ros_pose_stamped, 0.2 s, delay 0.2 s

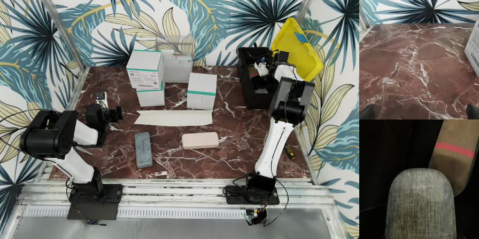R 534 -413 71, 50 16 -85, 25 -97 -3, 60. L 381 312 84, 93 5 -35, 5 -100 -2, 95. Camera -200 -34 832, 56 2 -83, 1 -100 -1
right_pose: {position: {x: 0.5343, y: -0.4129, z: 0.0707}, orientation: {x: -0.955, y: -0.114, z: -0.270, w: 0.050}}
right_gripper: {position: 0.0597}
left_pose: {position: {x: 0.3807, y: 0.3124, z: 0.0836}, orientation: {x: -0.822, y: -0.013, z: -0.568, w: 0.024}}
left_gripper: {position: 0.0952}

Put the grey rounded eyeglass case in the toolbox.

right_pose: {position: {x: 0.5376, y: -0.4161, z: 0.0379}, orientation: {x: -0.951, y: -0.112, z: -0.281, w: 0.062}}
right_gripper: {position: 0.0538}
left_pose: {position: {x: 0.3807, y: 0.3124, z: 0.0837}, orientation: {x: -0.822, y: -0.013, z: -0.568, w: 0.024}}
